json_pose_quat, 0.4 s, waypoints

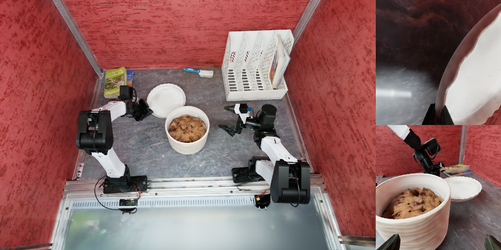R 227 -173 192, 40 91 -9, 92 -40 1, 89. L 368 182 56, 31 -53 -79, 44 -65 61, 3. Camera -198 18 957, 46 -3 -89, -8 -100 -1
{"right": {"position": [0.227, -0.173, 0.192], "rotation": [0.366, -0.618, -0.406, -0.565], "gripper": 0.089}, "left": {"position": [0.368, 0.182, 0.056], "rotation": [0.316, 0.906, 0.270, 0.074], "gripper": 0.003}}

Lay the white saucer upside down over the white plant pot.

{"right": {"position": [0.227, -0.173, 0.193]}, "left": {"position": [0.400, 0.178, 0.125], "rotation": [0.315, 0.905, 0.116, 0.263], "gripper": 0.000}}
